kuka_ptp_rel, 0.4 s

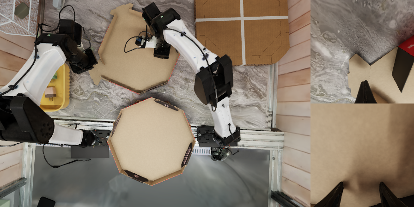R joints 33 141 122 -70 1 -49, 402 -50 16, 0 -1 -100, 99 -16 0, 59. L joints -5 106 73 -58 0 -28, 328 276 43, -1 0 -100, 39 -92 -1, 0. Camera 139 -13 739, 2 0 -100, -3 -100 0

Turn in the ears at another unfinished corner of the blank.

R: GRIP(60.4)
L: PTP_REL {A1 -0.29, A2 -11.42, A3 -13.19, A4 1.55, A5 0.03, A6 -0.25}
